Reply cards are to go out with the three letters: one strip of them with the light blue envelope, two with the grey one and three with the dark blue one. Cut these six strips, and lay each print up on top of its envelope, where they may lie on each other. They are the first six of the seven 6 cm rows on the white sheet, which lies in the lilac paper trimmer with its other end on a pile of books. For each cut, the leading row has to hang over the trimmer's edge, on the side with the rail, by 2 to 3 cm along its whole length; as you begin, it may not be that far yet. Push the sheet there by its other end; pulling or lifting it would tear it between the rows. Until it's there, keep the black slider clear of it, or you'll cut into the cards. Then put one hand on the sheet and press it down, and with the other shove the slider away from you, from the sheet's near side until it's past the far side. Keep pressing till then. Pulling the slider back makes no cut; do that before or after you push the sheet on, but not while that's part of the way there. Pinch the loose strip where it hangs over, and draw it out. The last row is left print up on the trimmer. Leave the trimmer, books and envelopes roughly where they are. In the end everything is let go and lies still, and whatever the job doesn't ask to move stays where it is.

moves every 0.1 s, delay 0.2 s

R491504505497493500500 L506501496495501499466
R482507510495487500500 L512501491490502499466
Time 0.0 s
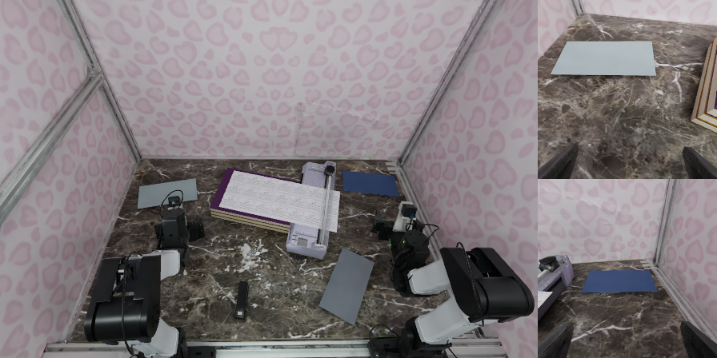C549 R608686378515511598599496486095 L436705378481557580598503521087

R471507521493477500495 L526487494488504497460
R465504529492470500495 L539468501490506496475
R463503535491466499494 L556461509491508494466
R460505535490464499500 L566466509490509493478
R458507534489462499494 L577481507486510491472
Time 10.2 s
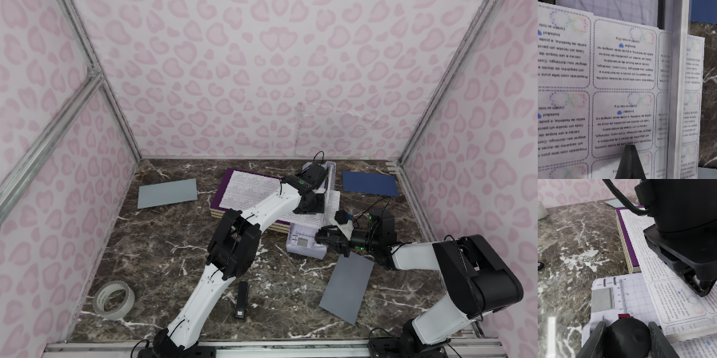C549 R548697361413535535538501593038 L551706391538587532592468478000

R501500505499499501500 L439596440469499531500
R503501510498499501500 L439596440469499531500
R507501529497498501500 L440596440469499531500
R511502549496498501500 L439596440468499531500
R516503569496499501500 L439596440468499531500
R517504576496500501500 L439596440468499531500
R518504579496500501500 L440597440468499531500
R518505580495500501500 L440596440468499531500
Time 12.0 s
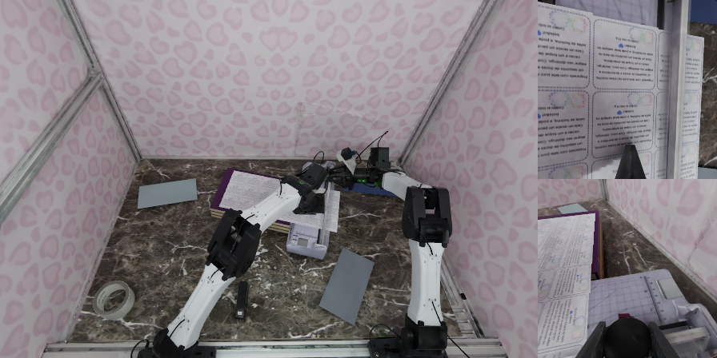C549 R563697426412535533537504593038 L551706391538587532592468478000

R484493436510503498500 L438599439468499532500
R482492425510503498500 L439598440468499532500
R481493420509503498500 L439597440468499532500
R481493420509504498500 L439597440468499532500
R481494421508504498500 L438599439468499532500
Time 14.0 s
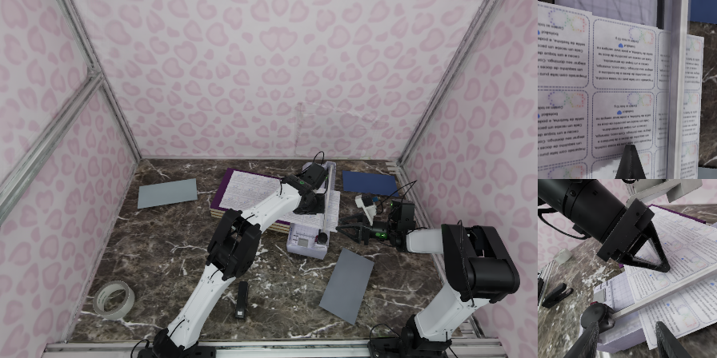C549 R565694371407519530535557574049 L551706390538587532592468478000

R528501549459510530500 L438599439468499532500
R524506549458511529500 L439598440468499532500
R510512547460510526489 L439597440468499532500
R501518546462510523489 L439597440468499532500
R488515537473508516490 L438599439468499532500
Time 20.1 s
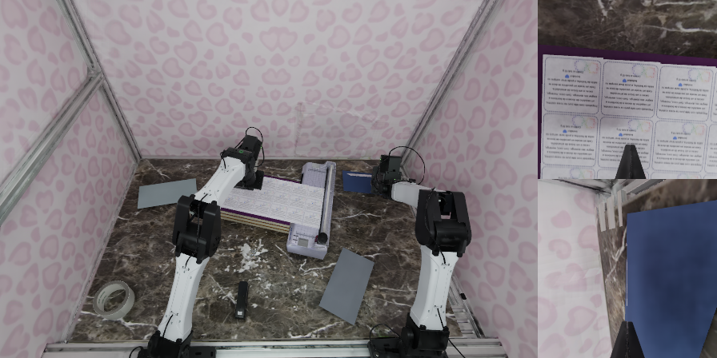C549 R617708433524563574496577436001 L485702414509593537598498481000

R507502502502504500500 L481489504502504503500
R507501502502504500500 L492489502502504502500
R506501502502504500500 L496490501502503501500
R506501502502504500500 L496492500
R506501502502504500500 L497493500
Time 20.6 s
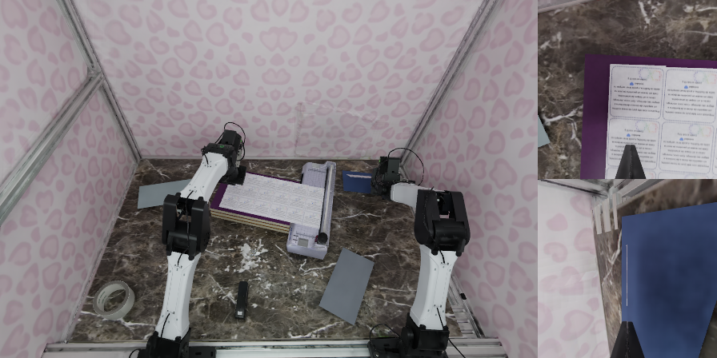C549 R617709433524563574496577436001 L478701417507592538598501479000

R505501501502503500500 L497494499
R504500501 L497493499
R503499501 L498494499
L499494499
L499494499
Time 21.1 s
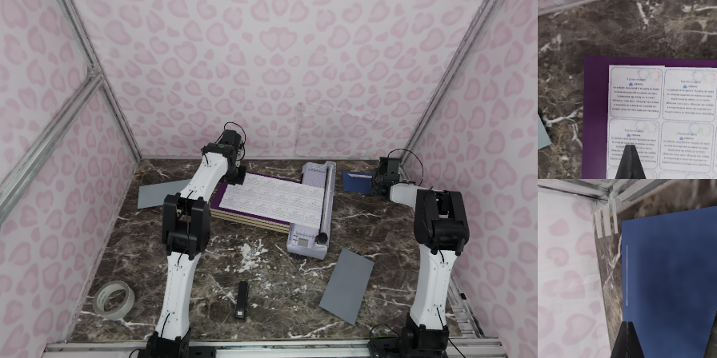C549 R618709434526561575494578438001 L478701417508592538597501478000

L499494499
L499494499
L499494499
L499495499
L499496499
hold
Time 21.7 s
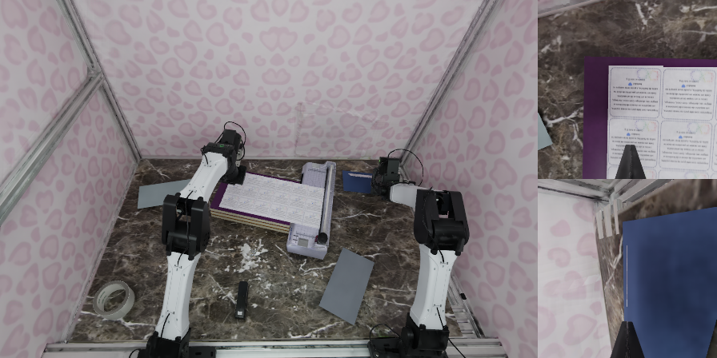C549 R618709434526561575494579438001 L478700417508592538597501477000

hold
L499503500
L499503500
L499502500
L500502500
L500502500
L500502500
L500502500
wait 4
R500501500 L492506506502501500540
R500502501 L485512511503502500540
R500504501 L485517507500502501527
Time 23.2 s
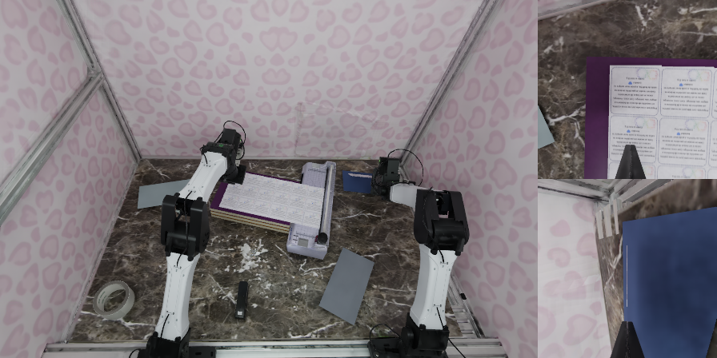C549 R618709434526561575494578438001 L478699416508592538597501477014

R500506501 L490516503498502501500
R500503499500500500520 L499518498496502501500
R500499498501500500520 L503524494494502501500
R499488488502500500518 L503529490492502501500
R498480478 L502535486490502502500
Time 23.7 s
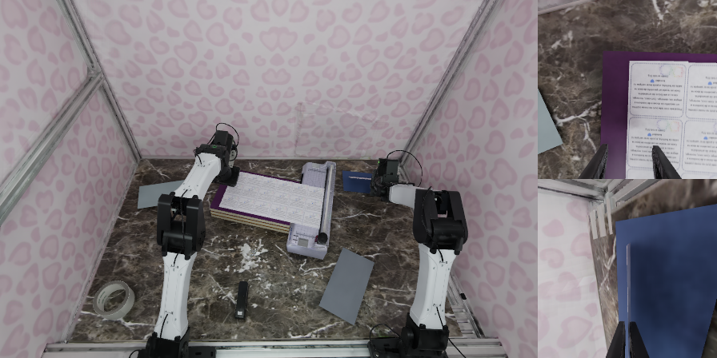C549 R618711433526562574494578437020 L472702417507592538597502478041

R493463469505496498509 L501541481487502502500
R489438469512494497507 L500545477484502503500
R481428473518487493509 L501538482487502502500
R474430476520481489505 L502532485489502502500
R473450479515480488500 L502532485489502502500
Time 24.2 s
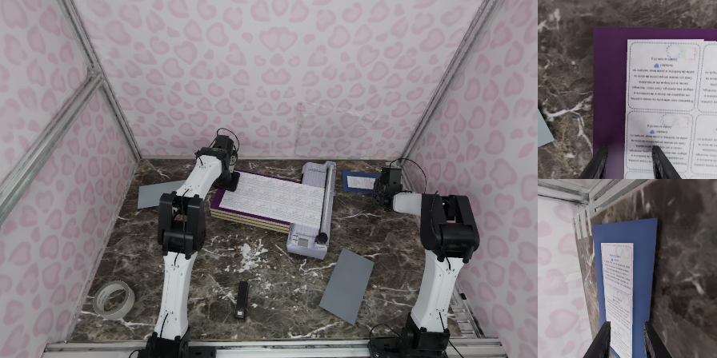C549 R616705418524560576500578438033 L472707414506594532597501477041

R477467482510482488500 L502532485489502502500
R485474492508488491500 L501532485489502502500
R491477498507493495500 L501532486489502502500
R494476503507496497500 L501531486490502502500
R495476503507497498500 L501531486490502502500
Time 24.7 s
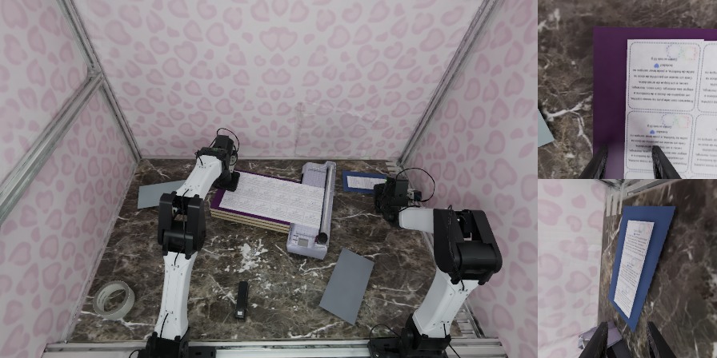C549 R610700411517554582517580443035 L472707414506595532597501477041

R495477503506497499500 L501531486490502502500
R496478502506498499500 L500531486490501502500
R496480502505498500500 L500531487490501502500
R498487501504499500500 L500531487490501502500
R499496500 L500531487490501502500
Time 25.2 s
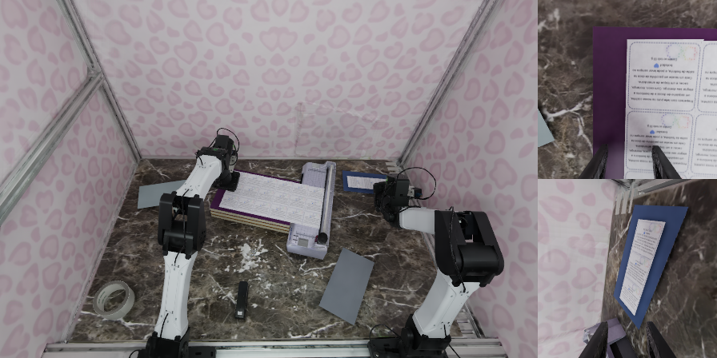C549 R609695412516550585519583448035 L472707414506595532597501477041

R500503499 L500531487490501502500
R500504499 L500531486490501502500
R500503500 L500531486490501502500
R500502500 L500531487490501502500
R500502500 L500531487490501502500
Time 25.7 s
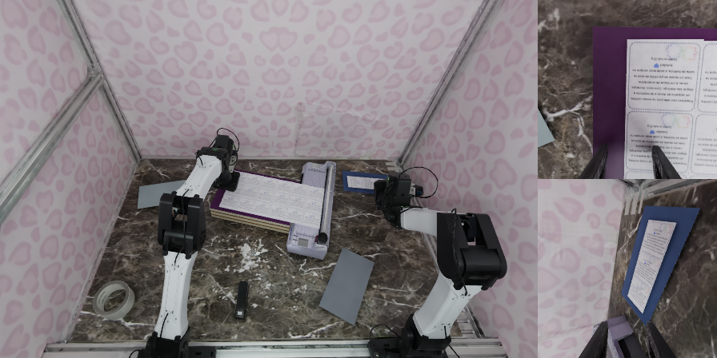C549 R609694412516549586520584449035 L472707414506595532597501477041

R500502500 L500531487490501502500
L500531486490501502500
L500531486490501502500
L500531487490501502500
L500531486490501502500
L500531486490501502500
L500531486490501502500
L499531486490501502500
L500531487490501502500
L506533483489503498500
L512535480487504494500
L517535479486504493493
L522534477486505493493
L525534477487504495491
L528533476487504497495
L531533475487504498500
L533533474487504498500
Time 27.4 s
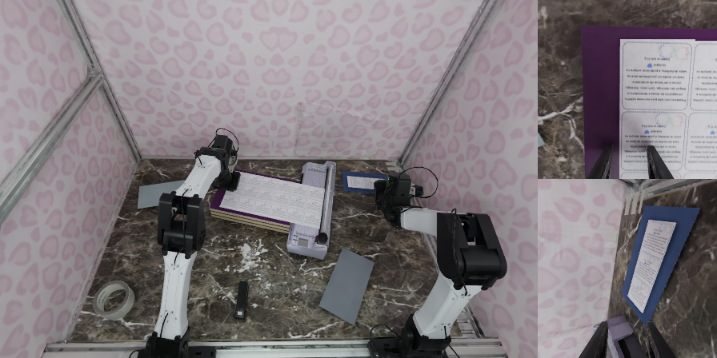C549 R609694412516549586520584449035 L474707413512594530597495475030

L533533474487503499500
L533533474487503499500
L532533474487502499500
L531533474487502499500
L528533475488502499500
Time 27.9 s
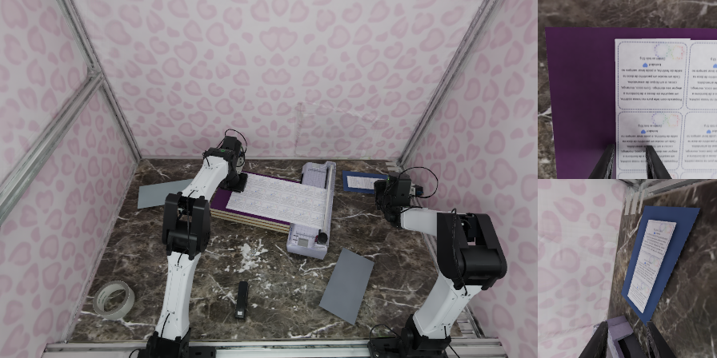C549 R609694412516549586520584449035 L482707412513595530596495474029

L526533476488502499500
L522533477488502499500
L519533477488502499500
L517533478488502499500
L516533478488502499500
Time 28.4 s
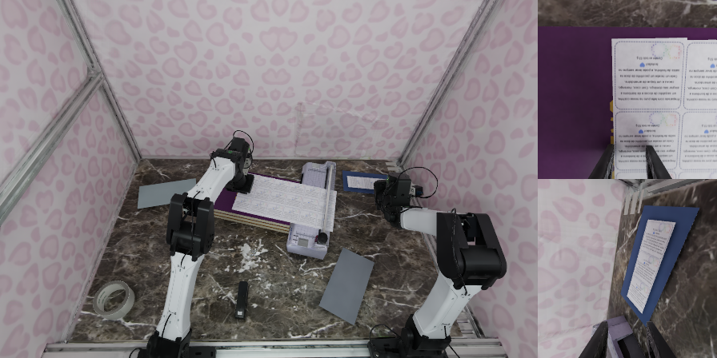C549 R609694412516549586520584449035 L486707410513595530596495474029

L516533478488502499500
L516533478488502499500
L516533478488503499500
L516533478488503499500
L516533478488503499500
L516533478488503499500
L519533477488503500500
L522533476488503500500
L523533476488503500500
L523533476488503500500
L519533477488502500500
L516533478489502500500
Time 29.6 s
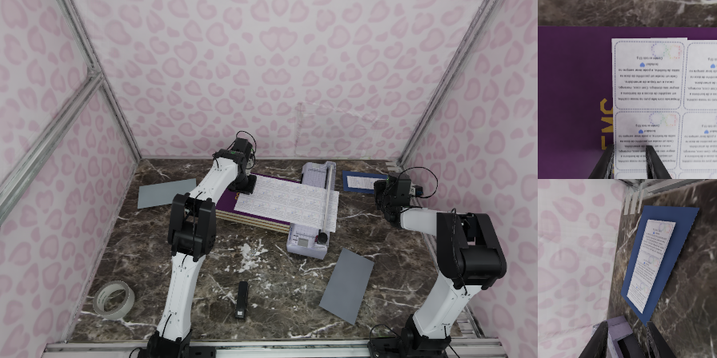C549 R609694412516549586520584449035 L489707410513595530596495474029

L513533479489502500500
L513533479488502500500
L513533478488502500500
L513533479488502500500
L513533479489502500500
L513533479489502500500
L513533479489502500500
L513533478488502500500
R492492499506494498505 L501527482490501501500
R485484498511488496505 L490521487491500502500
R471480485517476488507 L496497502501500498500
R461473475523466481505 L503472517511501495500
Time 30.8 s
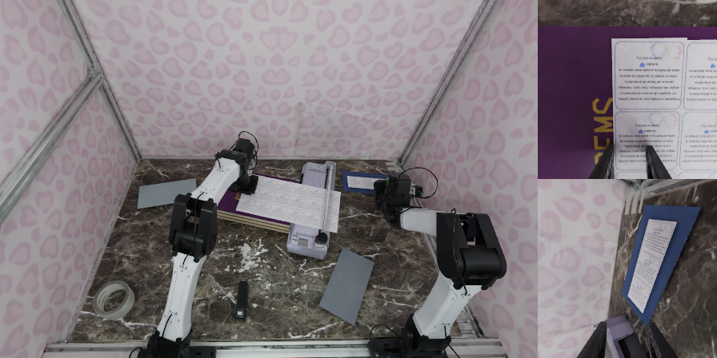C549 R607696410512547588523585452040 L489707410513595530596495474029

R454468466527459476508 L513470513510501494470
R451461464530455472505 L521468509510500494470
R450460462532453471507 L543469500508500491489
R451464459531453470505 L561470493508499488500
R452471456530453470508 L587473484508499484500
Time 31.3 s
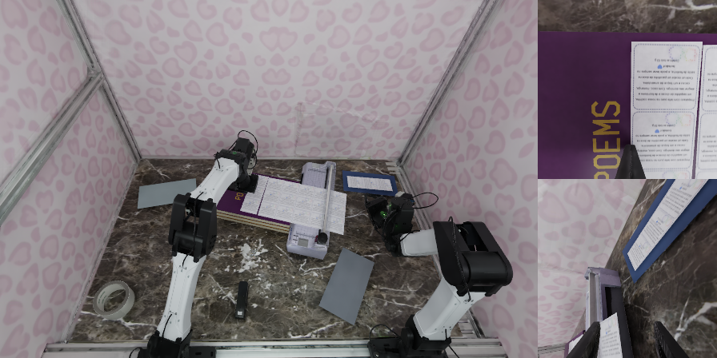C549 R590697394476532592558580487051 L493705410516594531596492474000

R455476453529453471505 L601476479507498481500
R457482451527453472507 L605476479506496479500
R457486449525453473505 L604476482506495478500
R458490446523454474507 L593478486506494481500
R460497443520454475505 L585483490505494484500
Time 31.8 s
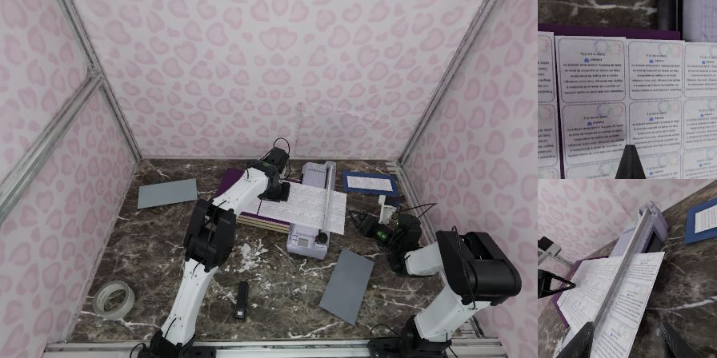C549 R576695379441524577572558537061 L528703398531590532593478472000

R461499443520455474507 L565492497505494489500
R462500446521456474500 L547504501504495493500
R460495461524462476500 L521515501500495498500
R462493475526469479500 L507518503499495501500
R464499488521479486491 L499515505499496503500
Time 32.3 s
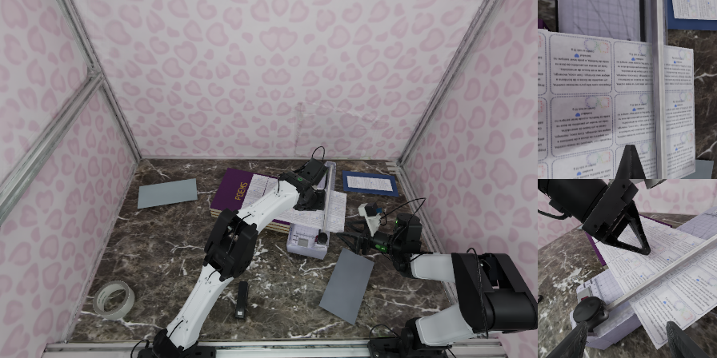C549 R560692361416532545551517584070 L552704390540586532591467474000

R467504497517488492491 L497514503499497503500
R476511501508494497494 L493520498497498505500
R483515501503497499500 L489528493494498508500
R492507501 L474556476485498516500
R496500501 L459583459476498525500
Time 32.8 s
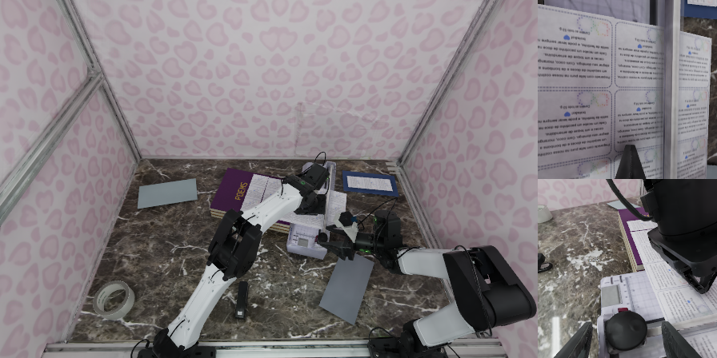C549 R549697359413536534538503593061 L552706390539587531592468475000

R499496500 L450594450472498529500
R500497499 L442606440468498533500
R500499498 L442605441468498532500
R500499497 L442603441468498532500
R500499497 L443601442469498532500
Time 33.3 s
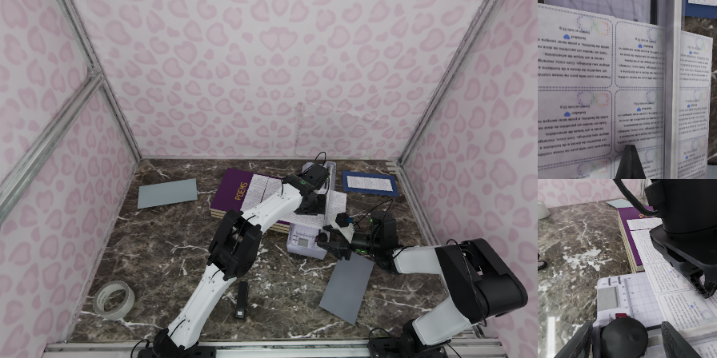C549 R548697359413535535538500593061 L552706390538587531592468475000

R500500497 L443601442469498532500
R500499498 L443601442469498532500
R499498499 L443601442469498532500
R499498499 L443601442469498532500
R499498499 L443601442469498532500
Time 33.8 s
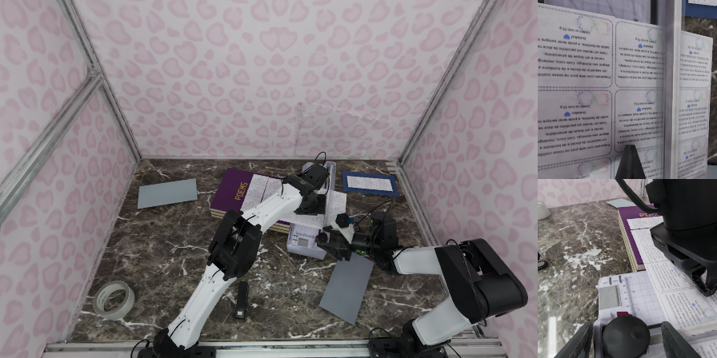C549 R548698359413535535538501593061 L552706390538587531592468476000

R499498499 L443601442469498532500
R500498499 L443601442469498532500
R499498499 L443601442469498532500
R500498499 L443602442469498532500
L443601442469498532500
L443601442469498532500
L443601442469498532500
L443601442469498532500
L443601442469498532500
L443602442469498532500
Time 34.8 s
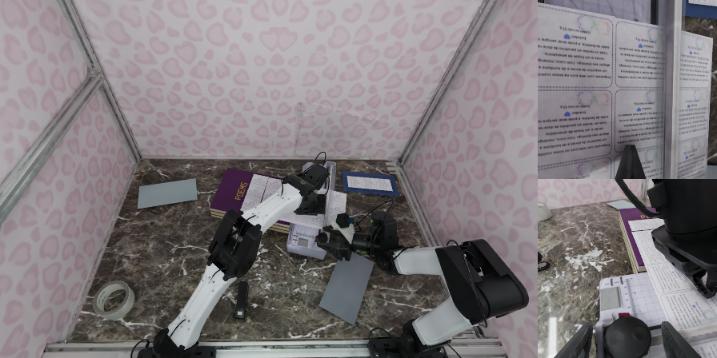C549 R548697359413534535537501593061 L552706390538587531592468476000

R502500496497500499500 L460575460478499523500
R505500492494499499500 L476549477486499514500
R512495489490499498500 L486530486492500508500
R517491487488498498500 L494513494496500503500
R529489495486498495511 L498496498500500500500
R536488501486496493511 L502478503504500497500
R546491511487495488515 L502459504507500495500
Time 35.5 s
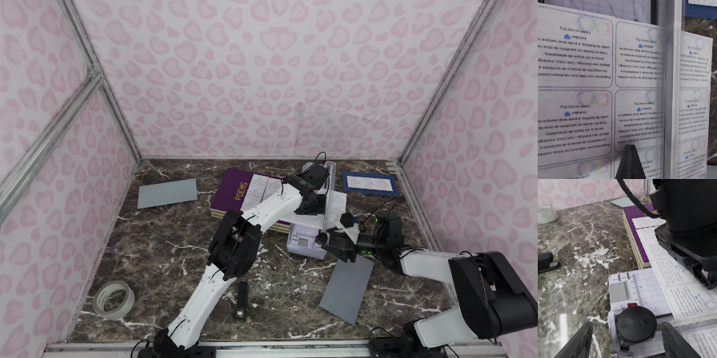C549 R552693356413538532537508593065 L552706390538587531592468476000

R551496513487493485509 L502438505510500492500
R551507518488490482505 L503439499511499494514
R549517520489489479500 L504446494510499497512
R543528523490488477500 L504460480509499503529
R540534526491487475500 L504473468508498510520
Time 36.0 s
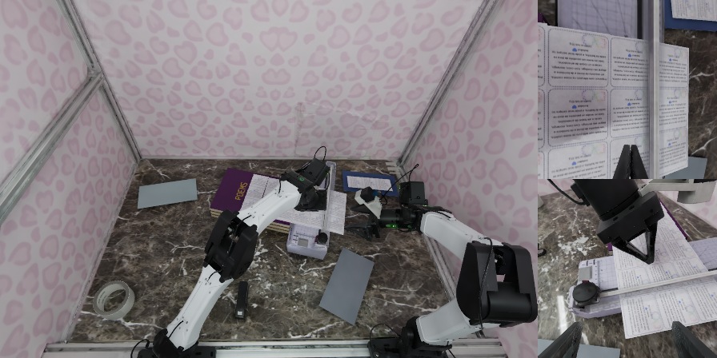C549 R572685372420553528536505593080 L551695389541584535591466474012

R533538528492488476500 L504480456508498514526
R529540529493490478500 L504478453509497515515
R518540520495493484500 L499480457510495515521
R508539515497495490500 L495483462511493515514
R499540506496497494500 L492488470510493514508
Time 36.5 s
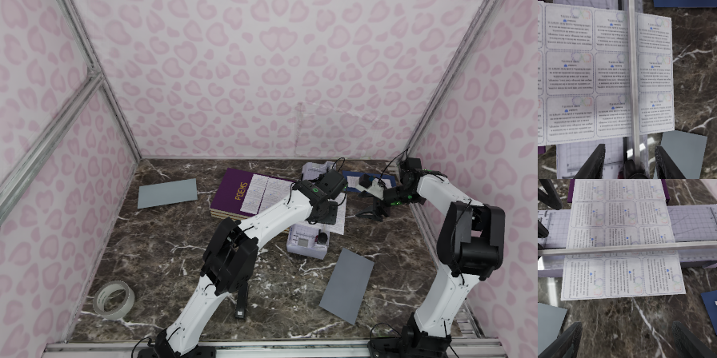C549 R584695389434573519526497597080 L554693372528588538594483470052

R494539505497498497500 L492490476509493512500
R492535501496498498500 L492488488508494507500
R494533496494499499500 L492486496507495504500
R497527494493500499500 L494485501507496502500
R499522493493500499500 L496482503506497500500
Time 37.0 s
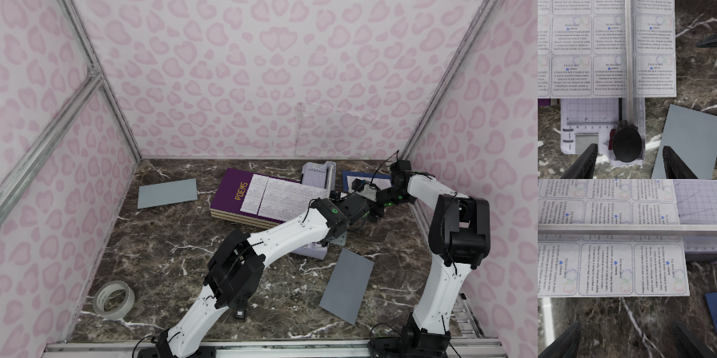C549 R582705391436575518522496597080 L553695361512589543596500473060

R500518493493501499500 L498482503506497499500
R500517493493500499500 L499482502505498498500
R500517492492500499500 L500482502505498498500
R500517492492500499500 L500482502505498498500
R499517492492500499500 L501484502505499498500
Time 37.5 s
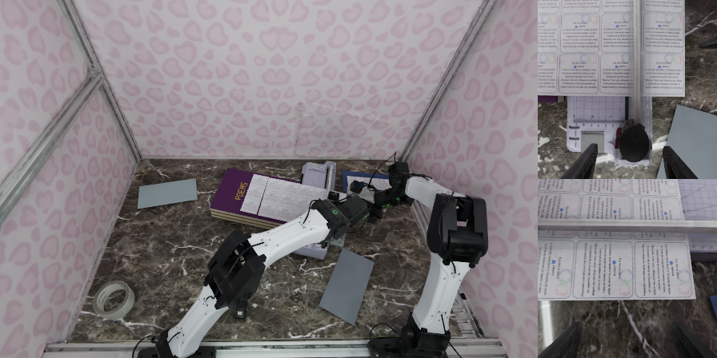C549 R582706392436575518522496597080 L552694361511589545597501474060

R500513493493500499500 L501487501504499498500
R500506495496500499500 L501493501
R500500498
R500498500 L501504501
R500497501 L501504501
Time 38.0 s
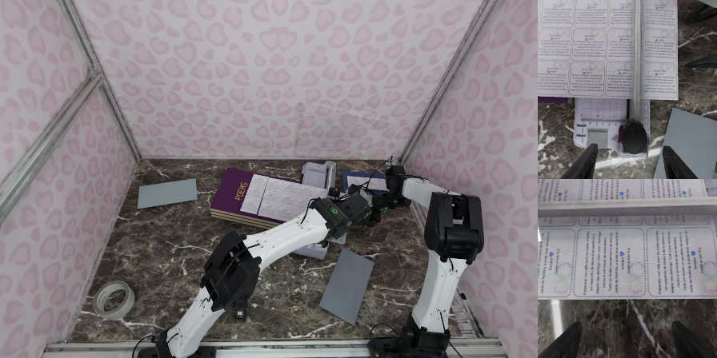C549 R582711389437577513522502597080 L552689362511586549597501476060

R500497502 L502503501
R500497502 L502502501
R500498502 L502502500
L501502500
L501503500
